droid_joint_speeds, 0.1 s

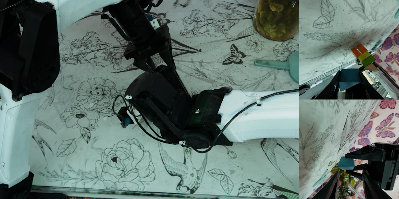R joints 68 93 53 -7 53 -78, 264 -1 145, 89 9 -45, 35 50 79, 50. L joints -32 124 109 -77 39 -30, 298 2 129, -35 -53 -77, 11 -84 52, 42. Camera -133 16 689, 53 3 -85, 5 -100 0

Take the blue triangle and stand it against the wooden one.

[-0.06, 0.08, 0.01, 0.08, 0.01, -0.02, 0.47, 0.00, 0.00, 0.00, 0.00, 0.00, 0.00, 0.69]
